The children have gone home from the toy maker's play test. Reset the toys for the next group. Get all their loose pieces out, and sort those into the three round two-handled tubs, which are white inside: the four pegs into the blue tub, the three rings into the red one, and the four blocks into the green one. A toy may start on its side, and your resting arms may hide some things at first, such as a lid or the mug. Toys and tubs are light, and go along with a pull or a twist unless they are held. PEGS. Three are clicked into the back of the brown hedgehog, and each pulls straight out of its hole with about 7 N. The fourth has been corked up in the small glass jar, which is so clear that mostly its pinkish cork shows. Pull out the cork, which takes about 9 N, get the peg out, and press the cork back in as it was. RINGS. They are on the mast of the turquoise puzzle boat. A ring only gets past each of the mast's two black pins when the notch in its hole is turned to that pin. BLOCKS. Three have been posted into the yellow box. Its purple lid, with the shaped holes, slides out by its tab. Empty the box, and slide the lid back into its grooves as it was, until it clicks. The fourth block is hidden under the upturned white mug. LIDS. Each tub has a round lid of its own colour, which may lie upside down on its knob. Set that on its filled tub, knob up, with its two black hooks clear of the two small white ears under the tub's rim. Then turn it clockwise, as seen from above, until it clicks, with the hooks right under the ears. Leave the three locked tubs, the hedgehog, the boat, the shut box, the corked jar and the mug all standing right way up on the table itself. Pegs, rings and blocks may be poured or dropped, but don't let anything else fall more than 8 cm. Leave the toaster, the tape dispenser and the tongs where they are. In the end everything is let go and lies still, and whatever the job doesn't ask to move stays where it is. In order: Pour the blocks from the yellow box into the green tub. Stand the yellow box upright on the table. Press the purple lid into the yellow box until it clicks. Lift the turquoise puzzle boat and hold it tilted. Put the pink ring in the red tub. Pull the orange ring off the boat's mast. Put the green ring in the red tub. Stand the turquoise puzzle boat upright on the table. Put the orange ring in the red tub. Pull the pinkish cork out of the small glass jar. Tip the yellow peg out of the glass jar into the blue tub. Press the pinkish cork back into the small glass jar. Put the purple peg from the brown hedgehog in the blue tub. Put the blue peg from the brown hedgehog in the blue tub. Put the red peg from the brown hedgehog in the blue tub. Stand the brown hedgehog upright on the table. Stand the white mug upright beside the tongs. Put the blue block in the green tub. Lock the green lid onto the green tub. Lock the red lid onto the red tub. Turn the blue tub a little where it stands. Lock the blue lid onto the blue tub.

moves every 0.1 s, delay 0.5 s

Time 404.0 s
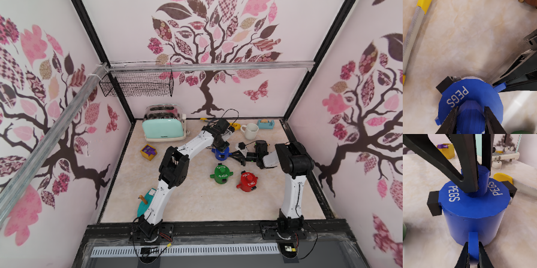C550 R546712386407530523525501597010 L534703391539587531565498424028

L503504496500511500490
L503504496500509500490
L503504496500508500490
L503504496500508500490
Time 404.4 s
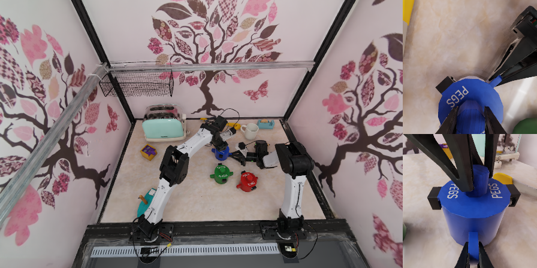C550 R546712386407530524525501597010 L534703391543588522549498413028

L503503496500508500490
L503503496500508500490
L503503496500507500490
L502503496500507500490
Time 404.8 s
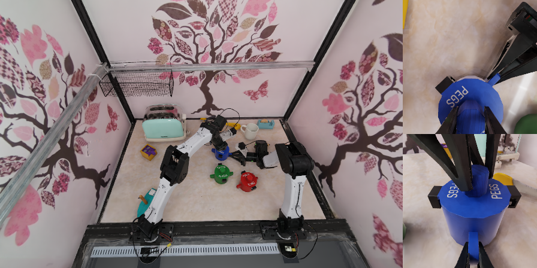C550 R546712386407530524525501597010 L534703391544588521547498412028

L502503496500506500490
L502503496500505500490
L502503496500504501490
L502503496500503501490
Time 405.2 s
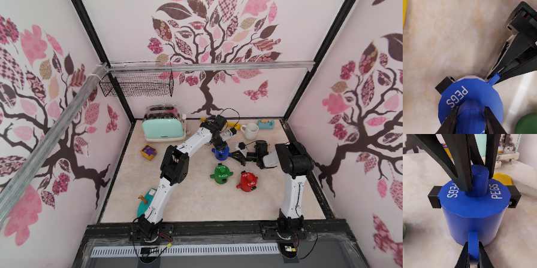C550 R546712386408530524525501597010 L534703391544587520546498411028

L501503497
L500503498
L500503498
L500503498
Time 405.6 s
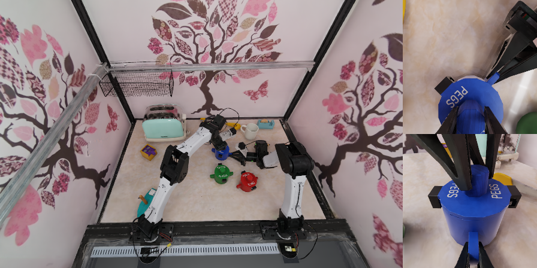C550 R546712386408530524525501597010 L534703391545587519544497410028

L500503498
L499503498
L499503498
L499503498
